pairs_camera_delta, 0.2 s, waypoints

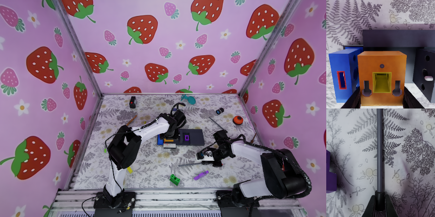R 242 314 864, -47 59 65, -11 -77 62, 14. L 35 173 908, 2 43 90, 100 0 -3, 56. Camera 883, 0 -64 -77

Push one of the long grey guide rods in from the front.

R: position x=+0 y=-27 z=-17 rotation rx=+0.1 ry=-0.1 rz=+0.2 grip=-14 | L: position x=+0 y=+3 z=+3 rotation rx=+0.4 ry=-0.5 rz=+0.1 grip=-41
